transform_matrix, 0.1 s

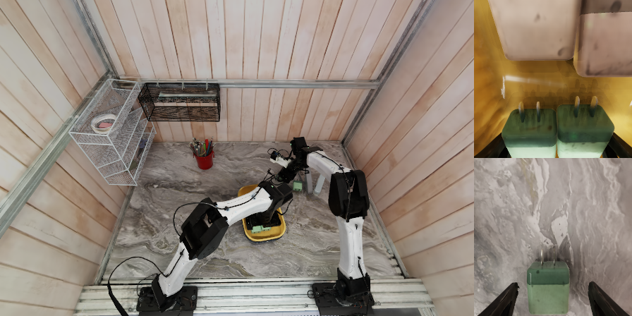R 501 -171 34, 23 32 -92, 81 -58 0, 73. L 235 -34 56, -2 4 -100, 13 -99 -4, 84. Camera -83 71 880, 63 -2 -77, -2 -100 0
right matrix: 0.533 0.813 0.233 0.501 0.747 -0.582 0.322 -0.171 0.397 0.002 -0.918 0.034; gripper: 0.073
left matrix: 0.991 0.133 -0.024 0.235 0.134 -0.990 0.038 -0.034 -0.019 -0.041 -0.999 0.056; gripper: 0.084

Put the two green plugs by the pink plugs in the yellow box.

right matrix: 0.539 0.813 0.222 0.498 0.748 -0.583 0.319 -0.171 0.389 -0.006 -0.921 0.021; gripper: 0.072
left matrix: 0.992 0.127 0.001 0.238 0.127 -0.992 -0.012 -0.042 0.000 0.012 -1.000 0.051; gripper: 0.043
